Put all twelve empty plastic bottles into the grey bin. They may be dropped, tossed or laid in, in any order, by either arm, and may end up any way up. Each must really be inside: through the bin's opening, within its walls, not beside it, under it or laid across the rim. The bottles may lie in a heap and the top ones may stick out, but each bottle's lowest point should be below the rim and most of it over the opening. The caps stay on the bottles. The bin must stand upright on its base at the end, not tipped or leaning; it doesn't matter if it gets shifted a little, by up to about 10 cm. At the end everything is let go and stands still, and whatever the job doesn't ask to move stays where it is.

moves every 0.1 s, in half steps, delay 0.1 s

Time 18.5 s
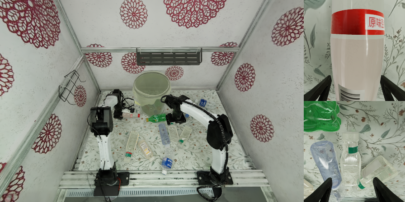C550 R541701365501600503599499513076 L439721396499599512490512401087

R502488479
R503488478494500499500
R504490479494500499500
R507490482
R506488488
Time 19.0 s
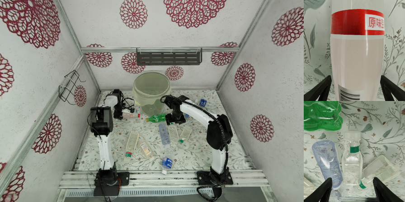C550 R540701363501600501599499513076 L439721396499599512490512401087

R504488492
R503488498
R500494500
hold
hold
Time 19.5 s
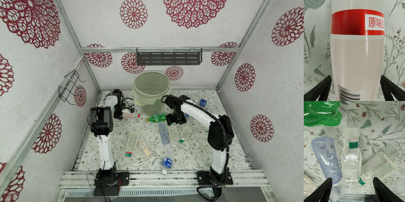C550 R541699362501600501599499513076 L439721396499599512490512401087

hold
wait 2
R502534503 L500500500500500500460
R504564502 L500500500500500500460
R504584505 L500500500500500500460
R495582514 L500500500500500500460
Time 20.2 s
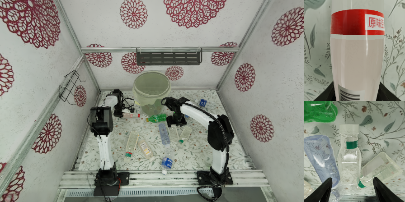C550 R543707360503600498599498513076 L439721396499599512490512401053

R490572523508498504500 L499480498500500500460
R490572523506498505500 L500460497500500500460
R492566519 L500406493500500500460
R492560516 L499356496
R494544515 L496314485510506493490
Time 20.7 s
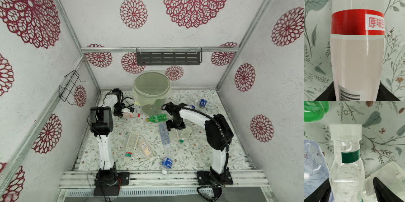C550 R542716361500600501599499513076 L439717395499600510490510401053

R494530512 L494292465514512485490
R499524508 L497284440525522464490
R501524504 L498284431537528442490
R502524503 L519288443547514427490
R502522503 L549292465555500416490
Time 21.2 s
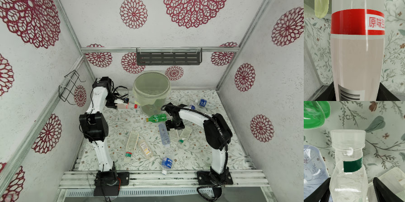C550 R541718362499600503599500513076 L438682391517596523487525404053

R501520502 L586302498553482415490
R501512502 L608308517548470411490
R501504502 L605328533539458416490
L599338545531452419490
L593346553528450421490
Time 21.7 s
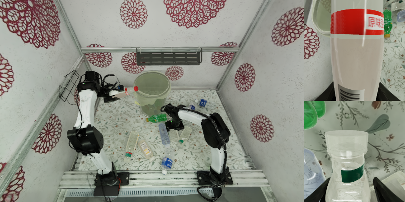C550 R541721362500600501599500513076 L451652391549570551520548415053

L585346559528446421490
L584350565529442418490
L580348570530436417490
L578360577533432415490
L570368580535428411490
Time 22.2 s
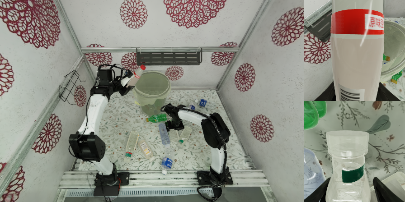C550 R541721362500600501599500514076 L475636403553542573566533433053

L556394581537432412490
L541410582538434414490
L520452580533446430490
L504490575528454444490
L485498554525468464490
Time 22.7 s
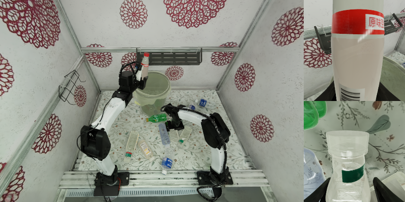C550 R541721362500600501599500514076 L491636417539519590591507459053

L478490537526478475490
L478458517527486482490
L480440507526490485490
L482436503523490488540
L481444502520492490540
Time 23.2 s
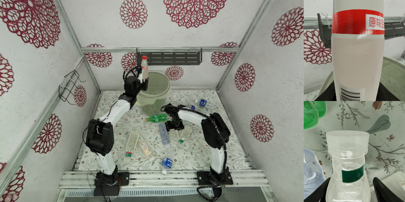C550 R541721362500600501599500514076 L491641421534514593594502465056

L481450502518492491535
L483454500517492492500
L487460500515494494500
L490470497511496494500
L492478496506498498500
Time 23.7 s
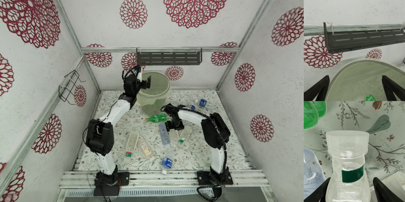C550 R541721362500600501599500514076 L490637422532507594595501468093

L496486495
L498490494
L498490494
L498490494
L499492496
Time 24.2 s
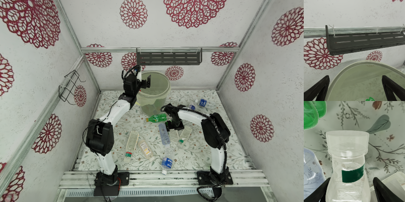C550 R541721362500600501599500514076 L489635422532505595595501468093

hold
hold
L501506502
L501506502
L501506502
L501504502
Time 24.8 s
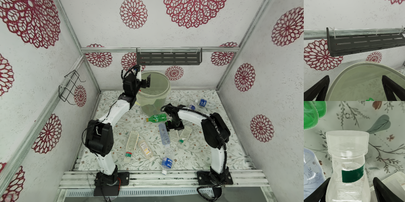C550 R541721362500600501599500514076 L489634422532504595595501468093

hold
hold
hold
hold
hold
R500500500499500498460 L496486488
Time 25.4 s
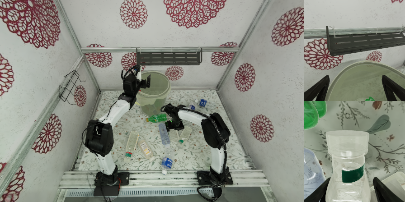C550 R541721362500600501599500514076 L489635422532505595595501468093

R500500500499500498460 L492474476502500499500
R500500500500500500460 L479452436496500501500
R500500503502502499460 L466434395491498502500
R498482504502502499460 L460460360472498506495
R498464504502500499460 L457496347456498511495
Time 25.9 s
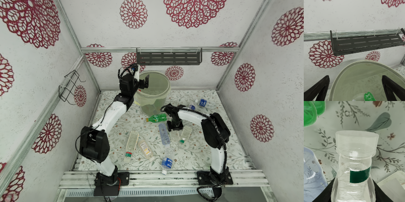C550 R541721362500600500599500514055 L486626411532507595595501468093

R499414506 L461562352434496515500
R498368507 L468620361416496521500
R501328504509502506490 L472662363404494525500
R509306496516502508490 L468668358399494526500
R521302492532504516490 L464658349402492526500
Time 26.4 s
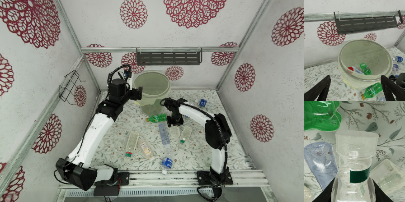C550 R540704364499600502599501514055 L478631383529541587595499469089

R526304495547502522490 L459644343406490525500
R522312513559502525490 L458642341408490524500
R513312540568500527490 L455642341408490527500
R496318568574496525490 L456644342409490526500
R482320589578492524490 L459648343408490527500
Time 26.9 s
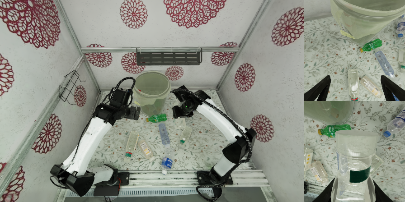C550 R542667364484594531598511515055 L472655356517583553596497473089

R470322603582488523490 L461658349410492527500
R464316612585486523490 L466656358414492525500
R457314622588484524490 L475658386430492520500
R449314631591484524490 L483654410445494514500
R437332645592484523490 L493624448466494508500
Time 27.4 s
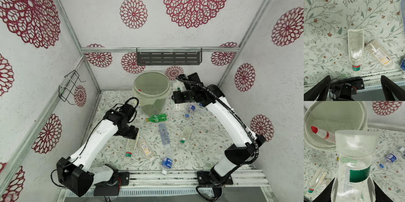C550 R537638380469570565594515529055 L465684331501600507597501478089

R427346653594484522490 L503590478484496502500
R426372651594484522490 L508548497
R427382645594484525490 L506526498
R435408624585486523490 L502514493
R442434606577488522490 L500514487492498503500
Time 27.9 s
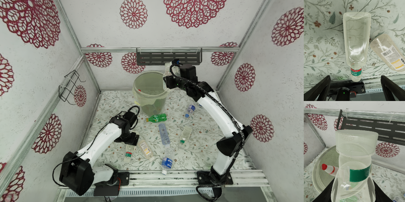C550 R523623408456530585590507544055 L465697328501600502598500479089

R453468583563490520490 L498514484491498504500
R461488567554492519490 L497514482491498504500
R473498550545496516490 L497512482491498504500
R479504538538496514490 L496508485492500503500
R488498527532498513490 L497504490494500502500
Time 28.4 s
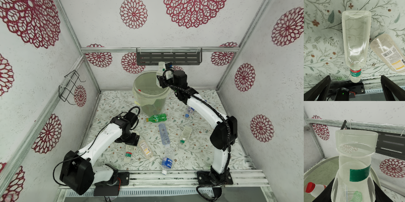C550 R516633419452514587588502548055 L466698327500600500598500479089

R492492519527498512490 L497502492
R497476512524500512490 L496502495
R497462510523500510490
R499458506520500510540
R499460506519500508540
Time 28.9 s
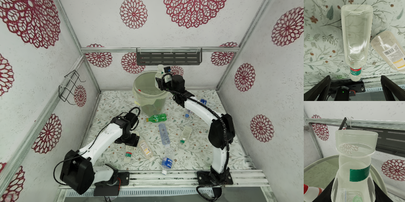C550 R515638421451509587587501549058 L465699326499600497598501479089

R499466506516500508532
R499470506515500506500
R501476504512500506500
R501484504509500506500
R501492504505500504500
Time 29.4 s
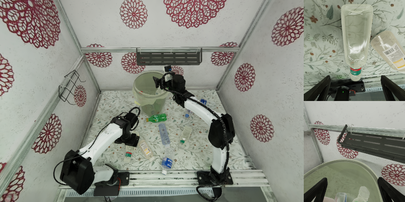C550 R514633422451501587587501549093 L465699326499600497598500479089

R502500503
R502506503
R501506502
R500504500
hold
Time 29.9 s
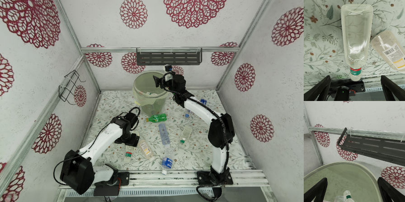C550 R515633422451500587587501549093 L465699326499600497598500479089

hold
hold
hold
hold
hold
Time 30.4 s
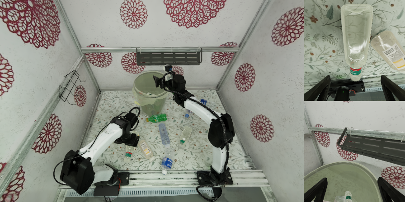C550 R515633422451500587587501549093 L465699326499600497598500479089

hold
hold
hold
hold
hold
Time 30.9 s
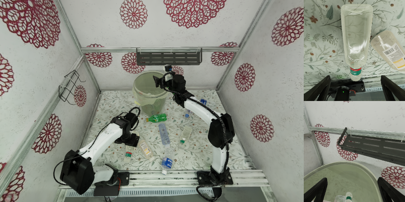C550 R515633422451500587587501549093 L465699326499600497598500479089

hold
hold
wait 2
R506486488 L500530507500496500494
R510474477 L500562513500494500495
R540452447498498494500 L500582513
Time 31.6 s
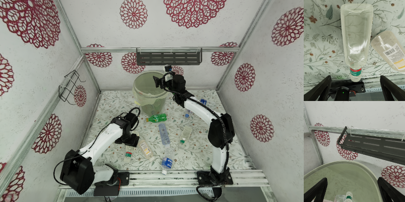C550 R515634422451501587587501549093 L465701326499600497598501479086

R571420419497496490500 L503582518504494499500
R618416414492492476489 L507566522509496496500
R649430422487488462489 L509558526511496494500
R660496447473484448494 L508544524511496494500
R650562467460478437500 L507536522509496496500
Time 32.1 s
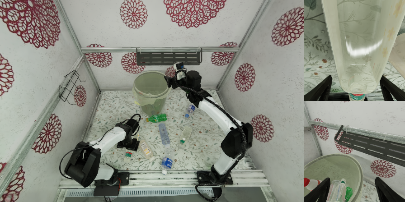C550 R539625412452516586586491550083 L464717325498600494598501480084

R633600477452472433500 L504520519508496497500
R624614479452468433500 L505508516506496498500
R620624483452468436500 L502502513504496499500
R620630483452466436500 L502500509
R620628483454466439500 L500500507
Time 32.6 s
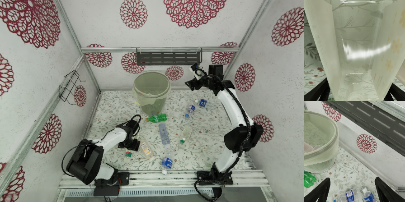C550 R566641414458552574576475560083 L465720327499600496598500480084

R620620483455466441500 L500500507
R618620481458466444500 L499500506
R618620484459466446500 L501500504
R613630487460470447500
R610636493461472449500
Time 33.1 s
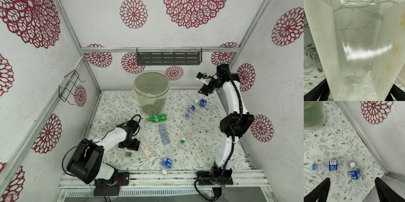C550 R595667418473582551554469578083 L465720327499600497598500481084

R588642497466476458500
R568640504473480468500
R538608504482484479500
R519576508493490488500
R507540510500494493500
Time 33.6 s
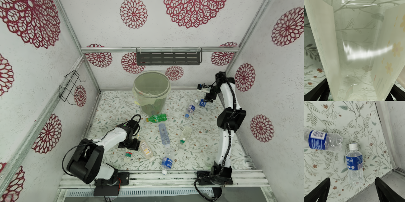C550 R607691419484593534541475587083 L465720327499600497598500481084

R502516506502496496500
R502488509505496496500
R501486504505496496500
R500486500
R499492498
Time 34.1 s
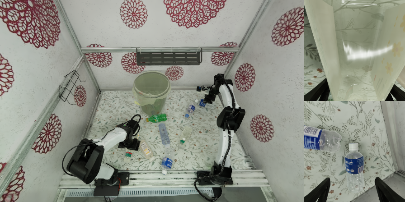C550 R607696420485593534539474588083 L465720327499600497598500481084

R499492496
R498492497
R499494496
R499494496
R499494496
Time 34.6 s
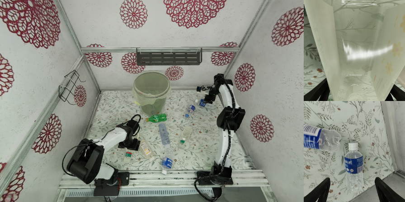C550 R608696420486593534538473589083 L465720327499600497598500481084

R499494496
R499494496
R499492498
R499490498
R499490498
R500490500
R500492500
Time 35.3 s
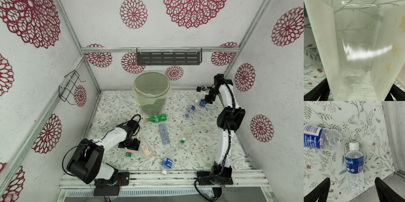C550 R608696420486593534538474589083 L465720327499600497598500481084

hold
hold
hold
hold
R505504506505494514500 L498500501500500500460
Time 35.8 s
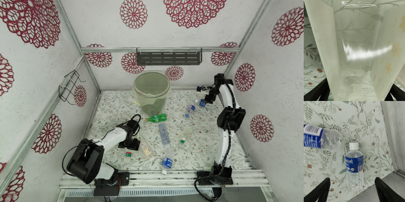C550 R607695419486593534538473589083 L465720327499600497598500481084

R508506511510486527500 L498500501500500500460
R509508516514480539500 L500500500500500500460
R511514522518476547500 L500500500500500500460
R500546530515480536500 L500480500500500500460
R482588533506484525500 L500460500500500500460
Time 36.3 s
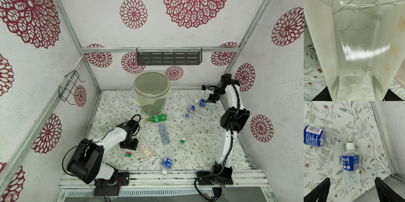C550 R612691421471587541537471588083 L465720327499600497598500482059

R475622534498488517500 L499410498
R472636539497490512500 L496368495
R476632538497492510500 L496336495504502499490
R480622533499494508500 L494328492506502498490
R483598528500494507500 L498338504515504496490
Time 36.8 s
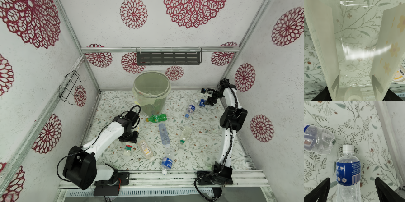C550 R611706425464584540535472589083 L468698333503600504598498482059

R482584523500496507500 L504346522528506494490
R482568516498496507500 L511352547541508492490
R480560507496496508500 L518354564552510489490
R480554503493496508500 L527356582559510485490
R481548502496496508500 L531358594564510485490
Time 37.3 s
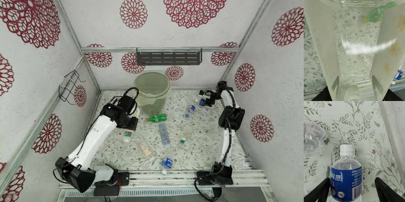C550 R612712428464583542535470589083 L472663345512594532597495478058

R481548502496496508500 L539360611570510483490
R481548502496496508500 L544358622572510483490
R483546498493496508500 L549354631576510481490
R488536497494498505500 L551346637580510480490
R493516498 L553342643584510479490
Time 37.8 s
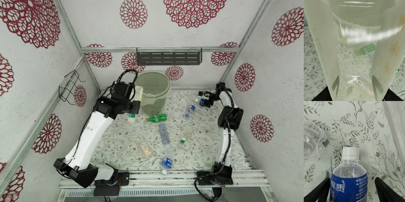C550 R610718429461583540534473590083 L479641363523576561596494471058

R499496498 L555336646588510477490
R501488502 L560342650590510477490
R503488500 L563344650594510475490
R503486500 L557378632588510477490
R503488500 L551404614580510477490
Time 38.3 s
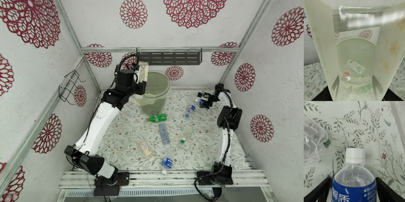C550 R609720428460583539534474590083 L490621393533537587594498465058

R503488500 L541452584567510482490
R503488500 L537484565556510485490
R503488500 L530510543543508488490
R503488500 L523518530537508490490
R503488500 L516518518531506492490
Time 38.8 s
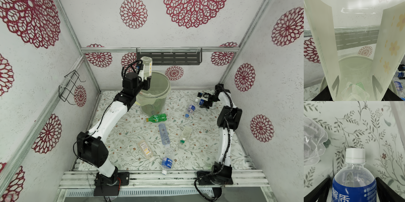C550 R609720428460583539534474590083 L495627406536517592593500463058

R503488500 L513520510527506492490
R503490500 L512516506524506492490
R501490502 L510516503521506494490
R503492500 L508498501519506496490
L507482500519506496490
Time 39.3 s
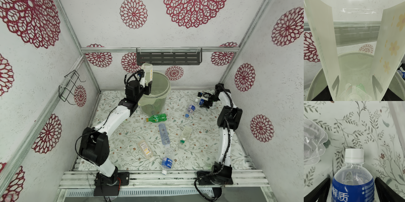C550 R609719429460583539534474590083 L496639409537512592593500463058

L508472497516506495537
L506474495515504496537
L506480495513504498530
L506484495512504499500
L506488495509504498500
